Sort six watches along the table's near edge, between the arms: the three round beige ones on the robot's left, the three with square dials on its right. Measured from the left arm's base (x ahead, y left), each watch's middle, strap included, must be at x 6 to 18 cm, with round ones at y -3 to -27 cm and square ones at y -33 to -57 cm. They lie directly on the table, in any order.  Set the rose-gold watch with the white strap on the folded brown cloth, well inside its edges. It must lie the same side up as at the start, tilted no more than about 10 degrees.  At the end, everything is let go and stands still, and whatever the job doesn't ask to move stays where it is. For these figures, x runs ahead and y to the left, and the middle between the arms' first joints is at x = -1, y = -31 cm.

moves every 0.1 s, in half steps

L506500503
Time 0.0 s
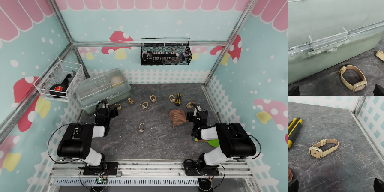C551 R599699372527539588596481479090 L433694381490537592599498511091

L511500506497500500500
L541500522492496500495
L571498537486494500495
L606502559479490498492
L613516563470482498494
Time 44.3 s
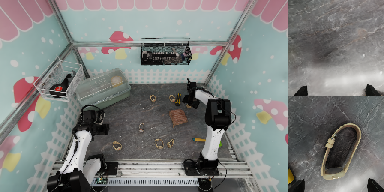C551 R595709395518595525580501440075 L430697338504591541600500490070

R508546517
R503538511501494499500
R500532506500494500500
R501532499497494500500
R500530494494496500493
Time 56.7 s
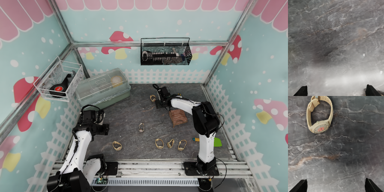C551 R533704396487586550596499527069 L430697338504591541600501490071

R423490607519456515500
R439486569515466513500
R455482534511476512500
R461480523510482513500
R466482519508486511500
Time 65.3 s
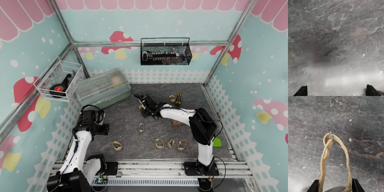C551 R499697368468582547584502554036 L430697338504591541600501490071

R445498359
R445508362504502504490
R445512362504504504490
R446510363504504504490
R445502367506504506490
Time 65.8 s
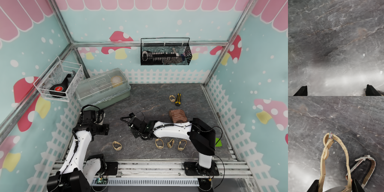C551 R484701335464582545580502560036 L430697338504591541600501490071

R446506369506506503490
R459522390504508502490
R467540410503508497490
R487556452503510494490
R498562483504510496490
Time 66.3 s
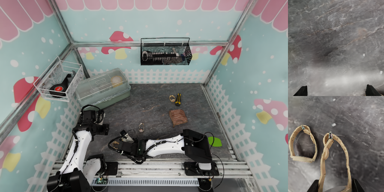C551 R474707312462581544578503562036 L430697338504591541600501490071

R504556507506510497490
R508554511504508499490
R514546512506506497490
R514536512504504496490
R513520510504504496504
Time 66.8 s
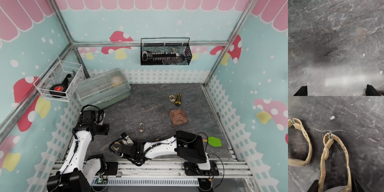C551 R473714312462581545580504560036 L430697338504591541600501490071

R511512509504504496500
R514512509504504496500
R515514510504504493500
R517514509504504493500
R517514506504502493508
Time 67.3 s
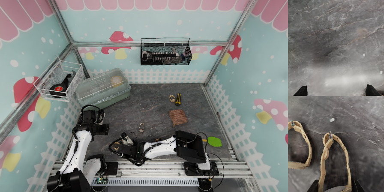C551 R473714312462580547580503559036 L430697338504591541600501490071

R514512503502502493500
R508508503
R504504502
hold
R500498500500500500525
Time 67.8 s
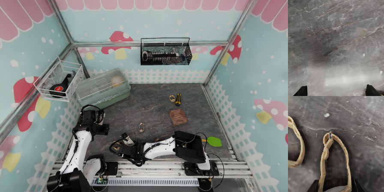C551 R475716313464581547581501559041 L430697338504591541600501490071

R500496500500500500525
R499496501500500500515
hold
R497496500
R497496500
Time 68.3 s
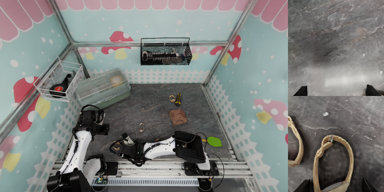C551 R475716313465581548581500559060 L430697338504591541600501490071

R496496501
R494496500
R496496501
R497496500
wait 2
R499492499
R499486499
R500460500
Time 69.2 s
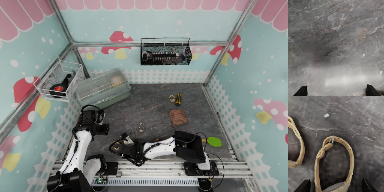C551 R475716313465581547581500559060 L430697338504591541600501490071

R500436500
R510410513496512501500
R519392526492524500500
R544400552485548495505
R572424569476566490505
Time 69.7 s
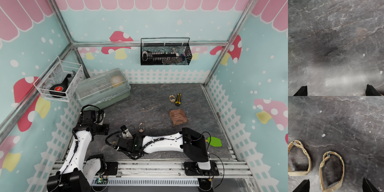C551 R474700319470582549588504547063 L430697338504591541600501490071

R600468579468580484506
R613506577461586479500
R608552560457580481505
R597580543455572482500
R573572513463552488500
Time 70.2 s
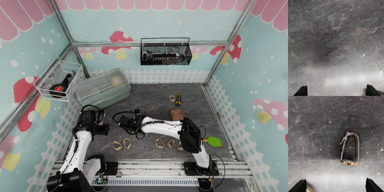C551 R489699338498591541600504496070 L430697338504591541600501490071

R544548497475534494500
R522524485484518498500
R506514480489508500500
R505512482490502498500
R505512482492500497500
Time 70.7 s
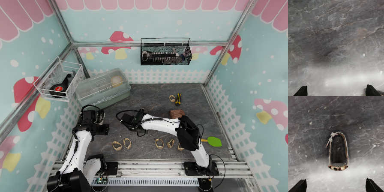C551 R493702339503593536599503484070 L430697338504591541600501490071

R505512485492500497500
R505510485492500497500
R505510487493500496500
R503508489494500497500
R502506493
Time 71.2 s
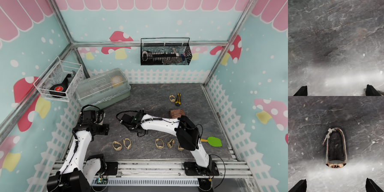C551 R493703338504594533599501484070 L430697338504591541600501490071

R500502494
R500500497
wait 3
R501506504
R503514509
R502532517500498500500
R504548524
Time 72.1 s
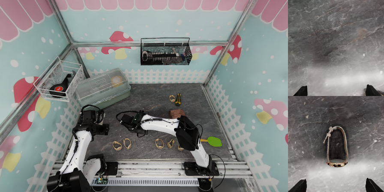C551 R493705338504595532599502484070 L430697338504591541600501490071

R505562523
R505564526
R501552521
R498542516
R497528511
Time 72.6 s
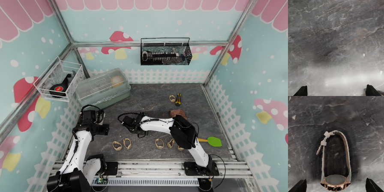C551 R494714340505595531599500484070 L430697338504591541600501490071

R500522508
R500516508501496501493
R504514507501496499493
R504512507501496499486
R506512506501496499488
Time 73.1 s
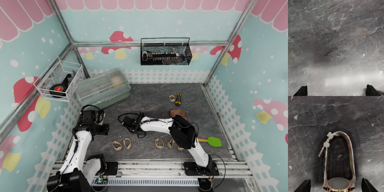C551 R493715340503595532599502485057 L430697338504591541600501490071

R506512506500498497492
R508512506
R506508506
R506504506
R503502503
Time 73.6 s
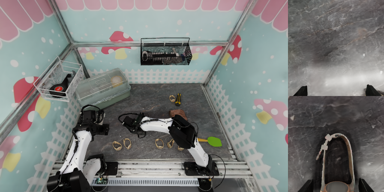C551 R494716341504595532599501485052 L430697338504591541600501490071

hold
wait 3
R501500501500500500493
R501500501500500500493
R501500501500500500489
R500500500500500500492
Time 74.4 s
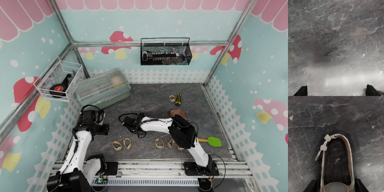C551 R494717341504595532599501486041 L430697338504591541600501490071

hold
hold
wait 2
R500500500500500500493
R500500500500500500493
R500500500500500500490
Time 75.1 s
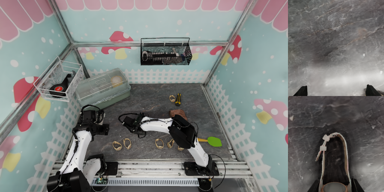C551 R494717341504595532599501486034 L430697338504591541600501490071

R500500500500500500492
R500500500500500500493
R500500500500500500493
hold
R500494500
R500490500
R504470502
R506450503
R517430506
R521412513
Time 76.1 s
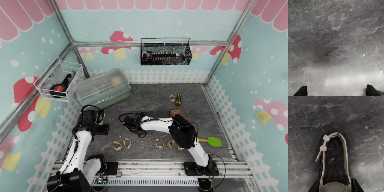C551 R496715341507595530599497486034 L430697338504591541600501490071

R517412515503500506490
R508416511505500509490
R498434507505498509490
R494448503504498507490
R494456503504498507490
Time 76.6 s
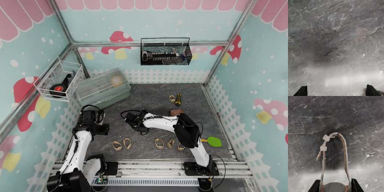C551 R499710342507595530599497485034 L430697338504591541600501490071

R491456503504500507490
R490456504504500510490
R490456504504500510490
R490460504504500510490
R490470504504500507490
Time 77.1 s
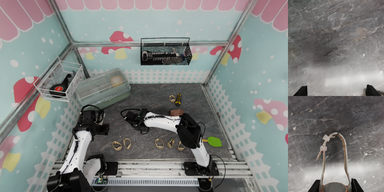C551 R498705343504595532599500486034 L430697338504591541600501490071

R496486501
hold
R503508497
R501508499
R501508499
R501508499
R501508499
R501508499
R501506499
R503506500
R503506500
R510500502
R514492503
R546476514
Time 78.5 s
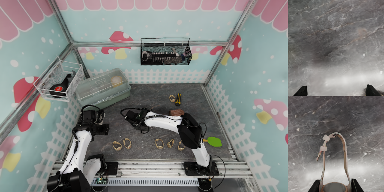C551 R499704343504595532599500485034 L430697338504591541600501490071

R574456526
R612446539
R626440548503500506490
R633452550501498507490
R630466550501496507490
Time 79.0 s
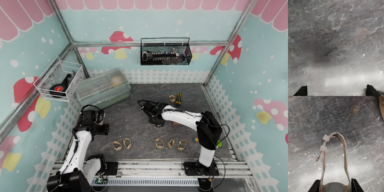C551 R526697351508595531598498480034 L430697338504591541600501490071

R626480548500492506490
R623486548503490506490
R622494549503488506490
R621500551504488507490
R605508549504488507490
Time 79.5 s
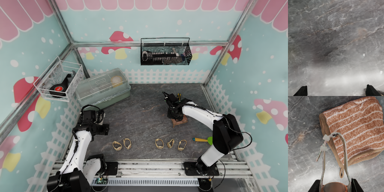C551 R557697360510595528597497476034 L430697338504591541600501490071

R585514546504486507490
R547508535507484507490
R518500527508484509490
R494494520508486509490
R487490515508490509490
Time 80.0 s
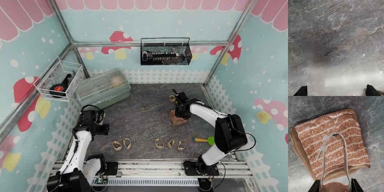C551 R568700364508596528598498479034 L430697338504591541600501490071

R487488512507492507490
R488488511506496506490
R490488510506496506490
R490488510506498506490
R490490510506498506490
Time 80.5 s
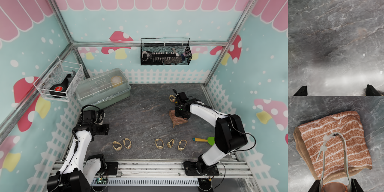C551 R567700364506596529598499481034 L430697338504591541600501490071

R494490508506498506490
R496492507
R498496504
hold
hold
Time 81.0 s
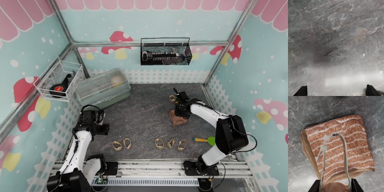C551 R566698365504595531598502482034 L430697338504591541600501490071

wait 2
R503508500
R504514502
R508532503
R510548502
R510556502
R506558503
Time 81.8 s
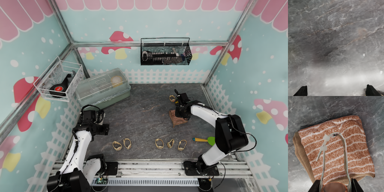C551 R568703366504595532598502482034 L430697338504591541600501490071

R503552503
R500546503
R500536503
R500534500
R500530497496500498504
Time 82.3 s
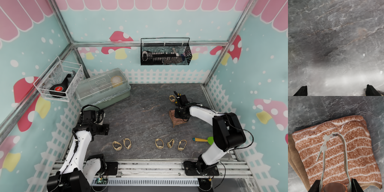C551 R568707367503594533598503482033 L430697338504591541600501490071

R502530496
R502526493494500497500
R502524493494500497500
R503524492494500497500
R503522492494500497500
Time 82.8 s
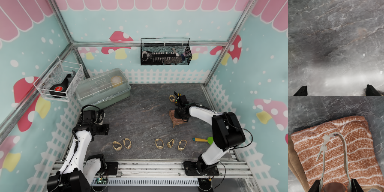C551 R568709367503594533598503482034 L430697338504591541600501490071

R503520492494500497500
R503512494
hold
R500500500499500499490
R500500500500500500504
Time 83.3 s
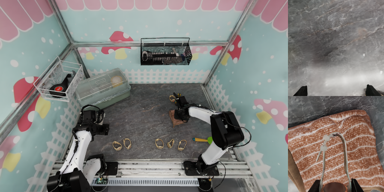C551 R568711366504595531598502482034 L430697338504591541600501490071

R500500500499500499519
R501498501500500500519
R501498501500500500512
hold
hold
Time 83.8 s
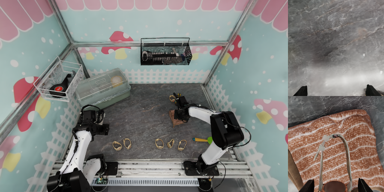C551 R568711366504595531598502482051 L430697338504591541600501490071

hold
R500494500
R500490500
R500468500
R499446501
R497422500
R499406496
R499418482
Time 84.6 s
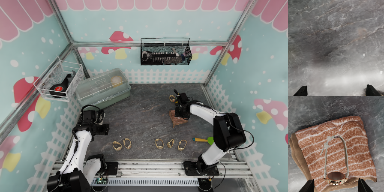C551 R568702367504595531598502482051 L430697338504591541600501490071

R501438469
R501464466
R499478473
R499486482
R500488489
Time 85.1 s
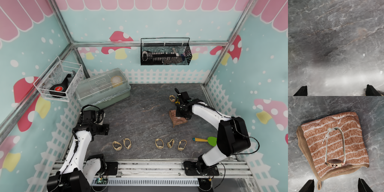C551 R568698363504595530599501483051 L430697338504591541600501490071

R500488492
R500488492
R502486493
R502490493
R502496496
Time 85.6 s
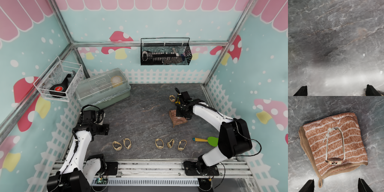C551 R568696363504595532598502482051 L430697338504591541600501490071

R502502496
R500504497
R500504497
hold
hold
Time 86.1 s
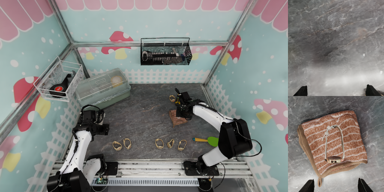C551 R568696362504595531598502482051 L430697338504591541600501490071

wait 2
R500500508500504500500
R498498513499510501500
R495496544493530507500
R491492575488548511500
R488492609487570518493
R492498613484584524493
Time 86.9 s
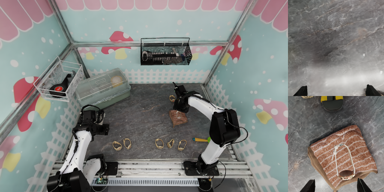C551 R565694376506596527591506460047 L430697338504591541600501490071

R495508610482594531488
R494516603482598534492
R489526599484598538490
R485532597485598539494
R487538587488590537493
